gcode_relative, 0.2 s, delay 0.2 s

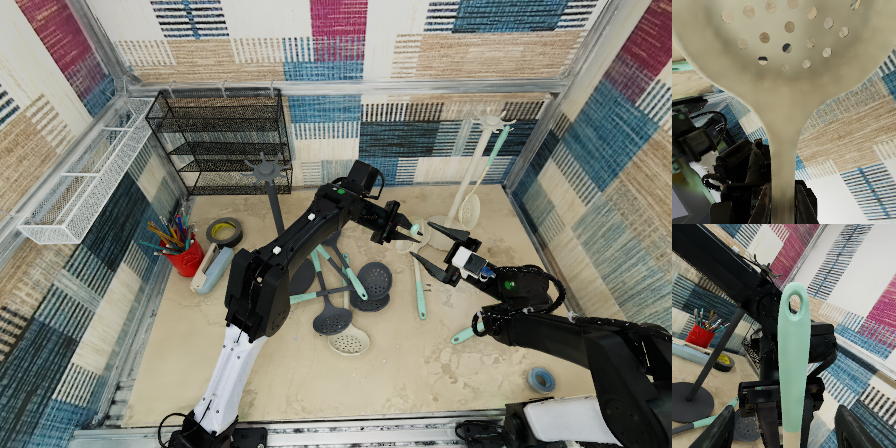R 316 -130 282, 48 84 27, 64 -54 54, 64. L 377 -132 217, -26 -90 -36, 73 -43 54, 14. Camera -47 57 795, 63 -1 -78, -3 -100 -1

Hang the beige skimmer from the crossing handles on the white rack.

T1 G91 G1 X3.7 Y2.8 Z-0.1 A0.0 B0.4 C-0.5 S64.3
T2 G91 G1 X0.0 Y0.0 Z0.0 A0.0 B0.0 C0.0 S0.0
